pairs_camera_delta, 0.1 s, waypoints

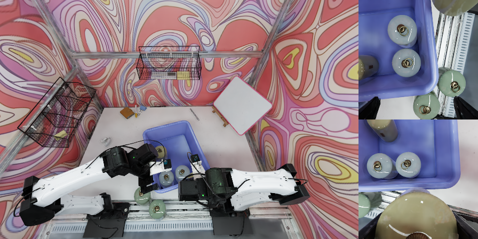R 75 267 626, -12 24 96, 96 -20 17, 80. L -104 257 660, 40 54 74, 19 74 -64, 93. Camera 881, -1 -64 -77

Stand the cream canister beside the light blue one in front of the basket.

R: position x=+4 y=+19 z=-15 rotation rx=+2.6 ry=-6.8 rz=-2.2 grip=-24 | L: position x=+16 y=-29 z=+26 rotation rx=-0.8 ry=-3.1 rz=+0.8 grip=+1
